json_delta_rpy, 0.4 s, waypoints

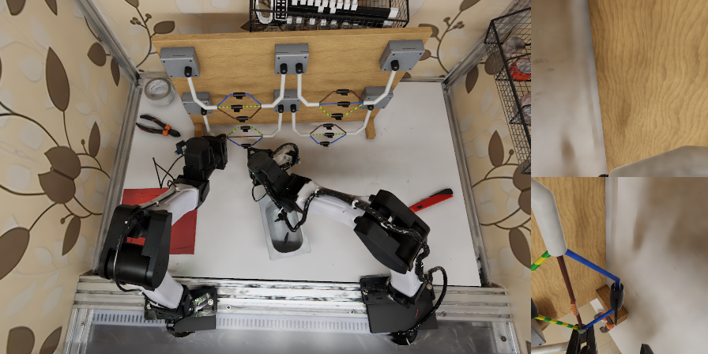R 407 82 87, 76 37 -54, -58 -1 -81, 27. L 467 169 87, 81 -30 -50, 52 -2 86, 10. Camera 66 55 886, 32 -1 -95, -6 -100 -1

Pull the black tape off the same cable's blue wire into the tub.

{"right": {"position": {"x": 16.1, "y": 10.8, "z": -6.6}, "rotation": {"roll": 1.4, "pitch": -0.3, "yaw": 0.8}}, "left": {"rotation": {"roll": 0.0, "pitch": -0.1, "yaw": -0.1}, "grip": 0.00}}
